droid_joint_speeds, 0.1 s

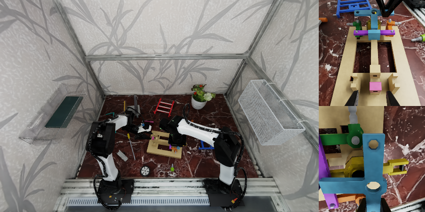R joints 50 110 87 -76 5 62, 213 -65 92, -3 -18 -98, -19 -97 18, 15. L joints -8 108 63 -50 59 95, 283 121 89, -15 -85 -51, -98 19 -1, 33. Camera -119 46 888, 64 1 -77, 0 -100 -1

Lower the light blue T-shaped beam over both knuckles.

[0.00, 0.00, 0.00, 0.00, 0.00, 0.00, 1.00, -0.09, 0.01, -0.09, 0.22, 0.00, -0.16, 0.63]
